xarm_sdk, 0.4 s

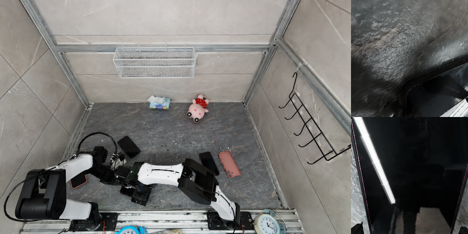R 120 84 24, 0 0 -100, 96 -29 0, 84. L 166 213 22, -14 -54 -83, -23 -80 55, 12. Camera -117 -57 888, 64 -1 -77, -1 -100 0
right.set_servo_cartesian([119.9, 83.6, 24.2, -179.9, 0.2, 73.4])
right.set_gripper_position(781)
left.set_servo_cartesian([165.9, 212.9, 22.4, 146.4, -0.8, -15.5])
left.set_gripper_position(109)

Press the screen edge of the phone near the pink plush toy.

right.set_servo_cartesian([120.4, 83.9, 24.0, -179.8, 0.5, 73.4])
right.set_gripper_position(790)
left.set_servo_cartesian([165.8, 212.9, 22.4, 146.4, -0.9, -15.5])
left.set_gripper_position(107)
